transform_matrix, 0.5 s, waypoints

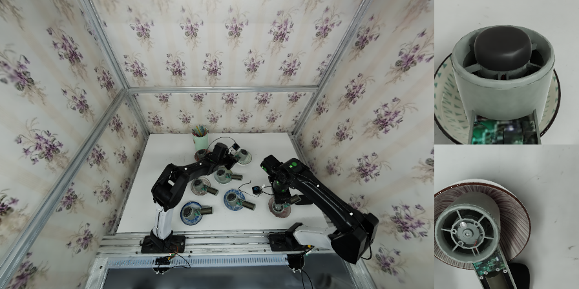R 174 -234 190, 9 -18 -98, 100 4 8, 77. L 419 -61 128, 50 -67 -55, -82 -57 -4, 36. Camera -122 58 896, 65 -2 -76, -2 -100 1
right matrix: -0.026 0.996 0.090 0.174 0.983 0.042 -0.180 -0.234 -0.183 0.084 -0.980 0.190; gripper: 0.077
left matrix: 0.289 -0.819 0.495 0.419 -0.468 -0.572 -0.673 -0.061 0.835 -0.037 -0.549 0.128; gripper: 0.036

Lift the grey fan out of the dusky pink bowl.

right matrix: -0.085 0.993 0.082 0.160 0.969 0.102 -0.226 -0.251 -0.233 0.060 -0.971 0.188; gripper: 0.078
left matrix: 0.322 -0.821 0.471 0.436 -0.459 -0.571 -0.681 -0.070 0.828 0.003 -0.561 0.126; gripper: 0.000
